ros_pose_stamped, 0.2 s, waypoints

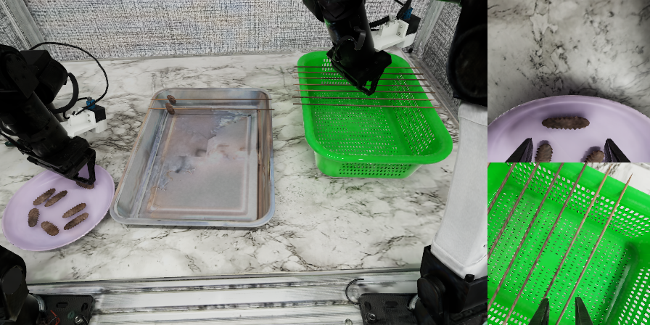R 388 -271 145, 18 -46 -87, -93 -38 1, 19. L 253 299 47, 8 -3 -100, -42 -91 -1, 58. Camera -124 -39 500, 66 2 -75, 0 -100 -2
right_pose: {position: {x: 0.3883, y: -0.2705, z: 0.1452}, orientation: {x: 0.803, y: -0.538, z: 0.212, w: 0.147}}
right_gripper: {position: 0.0190}
left_pose: {position: {x: 0.2532, y: 0.2989, z: 0.0473}, orientation: {x: 0.975, y: -0.217, z: 0.042, w: 0.004}}
left_gripper: {position: 0.0576}

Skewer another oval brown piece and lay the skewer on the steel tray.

right_pose: {position: {x: 0.3802, y: -0.3027, z: 0.1446}, orientation: {x: 0.727, y: -0.628, z: 0.215, w: 0.177}}
right_gripper: {position: 0.0182}
left_pose: {position: {x: 0.2559, y: 0.2988, z: 0.0407}, orientation: {x: 0.975, y: -0.218, z: 0.041, w: 0.007}}
left_gripper: {position: 0.0572}
